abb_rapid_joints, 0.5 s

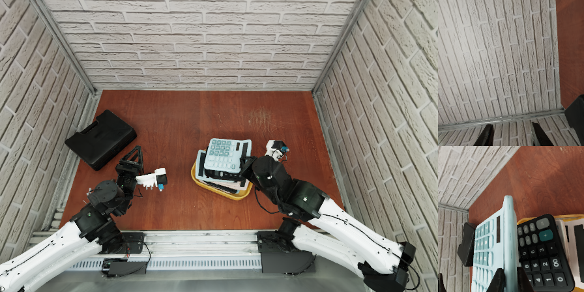R joints 52 41 45 -38 23 73, 209 -145 251, 77 36 -52, -18 -66 -73, 14. L joints -47 26 15 9 -38 99, 239 196 251, 99 -16 -3, 0 17 -98, 34. Camera -122 -48 911, 50 -2 -86, -1 -100 2
T_ROB_R: MoveAbsJ [52.4,41.1,45.1,-37.9,23.1,72.7], vmax, fine, tool0;
T_ROB_R: g_MoveTo 14.3;
T_ROB_L: MoveAbsJ [-46.8,25.6,14.8,9.3,-37.9,98.8], vmax, fine, tool0;
T_ROB_L: g_MoveTo 34.2;

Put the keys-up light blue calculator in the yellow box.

T_ROB_R: MoveAbsJ [52.6,39.4,44.3,-36.2,25.3,74.0], vmax, fine, tool0;
T_ROB_R: g_MoveTo 0.0;
T_ROB_L: MoveAbsJ [-46.4,26.6,14.6,6.3,-37.3,97.8], vmax, fine, tool0;
T_ROB_L: g_MoveTo 32.9;
